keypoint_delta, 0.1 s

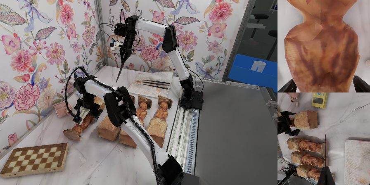R -104 441 931, -30 87 -39, 36 49 79, 2. L -292 645 654, -21 98 6, -92 -22 32, 95. Camera 675, -1 59 80, 100 1 0

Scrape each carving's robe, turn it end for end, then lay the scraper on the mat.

R500500500502502504499498497 L501499500504500500496498503
